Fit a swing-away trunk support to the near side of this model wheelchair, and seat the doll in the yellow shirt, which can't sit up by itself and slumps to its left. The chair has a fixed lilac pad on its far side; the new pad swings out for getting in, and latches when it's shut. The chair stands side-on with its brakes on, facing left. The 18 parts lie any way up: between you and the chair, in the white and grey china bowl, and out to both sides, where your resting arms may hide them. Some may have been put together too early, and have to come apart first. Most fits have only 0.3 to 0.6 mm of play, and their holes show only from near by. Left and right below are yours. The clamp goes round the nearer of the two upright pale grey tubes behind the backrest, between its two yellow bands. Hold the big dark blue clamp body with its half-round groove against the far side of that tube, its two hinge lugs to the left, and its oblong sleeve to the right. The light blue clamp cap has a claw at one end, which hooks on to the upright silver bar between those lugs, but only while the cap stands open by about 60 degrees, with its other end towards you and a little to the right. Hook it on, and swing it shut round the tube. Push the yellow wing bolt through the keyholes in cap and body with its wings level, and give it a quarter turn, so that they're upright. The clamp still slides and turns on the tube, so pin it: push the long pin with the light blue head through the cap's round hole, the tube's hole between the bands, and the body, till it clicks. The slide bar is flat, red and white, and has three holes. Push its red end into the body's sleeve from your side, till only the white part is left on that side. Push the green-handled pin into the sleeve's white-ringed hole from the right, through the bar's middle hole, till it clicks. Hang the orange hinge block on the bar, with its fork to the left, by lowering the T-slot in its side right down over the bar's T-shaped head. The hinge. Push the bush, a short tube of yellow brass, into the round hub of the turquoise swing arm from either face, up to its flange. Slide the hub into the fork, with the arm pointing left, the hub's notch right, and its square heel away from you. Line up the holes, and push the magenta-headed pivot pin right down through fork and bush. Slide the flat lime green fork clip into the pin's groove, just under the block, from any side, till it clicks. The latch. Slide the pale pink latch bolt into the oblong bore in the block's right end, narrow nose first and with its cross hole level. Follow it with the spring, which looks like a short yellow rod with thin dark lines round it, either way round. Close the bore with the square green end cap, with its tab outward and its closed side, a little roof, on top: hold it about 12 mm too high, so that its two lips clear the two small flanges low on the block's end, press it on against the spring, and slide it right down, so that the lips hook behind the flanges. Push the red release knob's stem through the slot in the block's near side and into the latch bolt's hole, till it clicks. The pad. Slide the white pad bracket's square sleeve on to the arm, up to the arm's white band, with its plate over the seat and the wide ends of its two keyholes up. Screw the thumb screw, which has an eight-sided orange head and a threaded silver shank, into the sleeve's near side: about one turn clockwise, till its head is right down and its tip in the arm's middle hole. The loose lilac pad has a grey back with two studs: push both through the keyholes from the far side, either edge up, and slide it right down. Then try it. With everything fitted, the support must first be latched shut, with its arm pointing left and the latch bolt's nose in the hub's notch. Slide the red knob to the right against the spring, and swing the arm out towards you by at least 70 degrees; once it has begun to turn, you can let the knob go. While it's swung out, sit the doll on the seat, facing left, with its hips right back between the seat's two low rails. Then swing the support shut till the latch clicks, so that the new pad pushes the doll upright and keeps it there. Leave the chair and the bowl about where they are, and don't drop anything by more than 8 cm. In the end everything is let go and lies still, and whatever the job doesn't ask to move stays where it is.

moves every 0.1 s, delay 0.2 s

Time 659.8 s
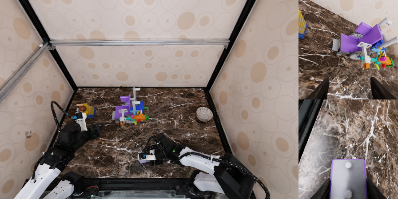C551 R496708319430571508481471594055 L436669347532547582583444499067

R463426551554482528500 L541477487505491442500
R464419554555486527500 L535477483502493442500
R470418549553490525500 L525478488499494447500
R477424543549493522500 L519481491497495452500
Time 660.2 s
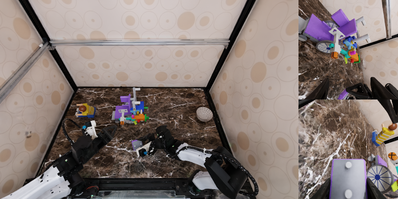C551 R484691337411540521479423560055 L458667341551520584540409497067

R486435533543495518500 L511486505497495466500
R491443527538496516500 L506490514498495478500
R495453518531497513500 L503492517500496487500
R497461512526498510500 L502494515501497492500
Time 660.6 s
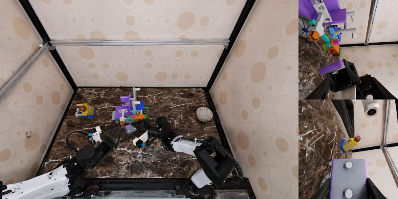C551 R478676349405518528490404528055 L465665338555505584509400500067

R500470505518498507500 L501492509502498494500
R502478501512498505500 L499491505502499495500
R503485499507499504500 L498489503502499495500
R503489498505499503500 L498492502501499497500
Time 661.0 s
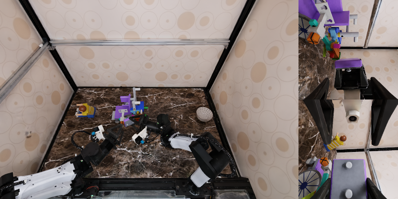C551 R476668354404505529497400507055 L466666343552504585504400503067

R503491499504499503500 L498495502
R503492499503499502500 L498497502
R503493499503499502500 L498498501
R502496498 L498498501
